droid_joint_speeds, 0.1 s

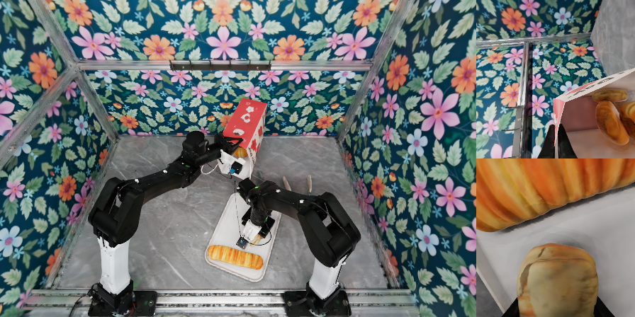R joints 34 103 63 -53 -5 -109, 228 -122 30, -10 4 -99, 57 82 -2, 53. L joints -30 116 82 30 26 95, 477 -61 256, 54 -84 -8, 1 10 -99, 3. Camera -117 -53 890, 63 0 -78, 0 -100 0

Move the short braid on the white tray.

[0.06, -0.27, -0.21, 0.22, 0.00, 1.56, 0.48, 0.00, 0.00, 0.00, 0.00, 0.00, 0.00, 1.00]
